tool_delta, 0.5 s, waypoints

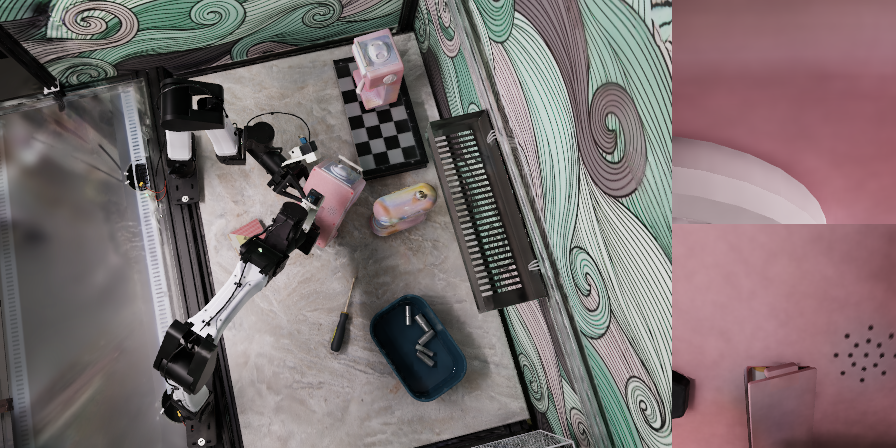R -62 1278 320, 36 77 53, 83 -1 -56, 9. L -72 1306 389, 71 13 -70, -38 -77 -52, 47. Camera 1417, 0 97 24, 100 0 0

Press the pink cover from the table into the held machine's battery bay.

R503498518500500501499 L493501500499497499454
